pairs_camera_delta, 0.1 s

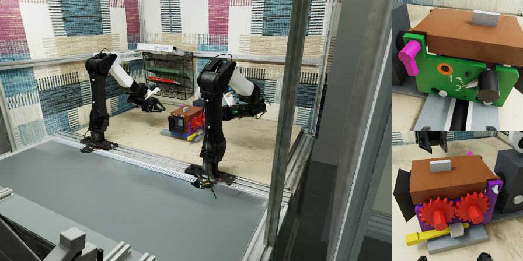R 106 -86 1294, -69 1 72, 70 -27 67, 44. L -191 -116 1499, 89 38 -23, -35 29 -89, 41. Camera 576, 0 -93 -37

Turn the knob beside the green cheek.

R: position x=+0 y=+0 z=+0 grip=+1 | L: position x=+1 y=-13 z=-3 rotation rx=+2.5 ry=+1.5 rz=-2.4 grip=+1
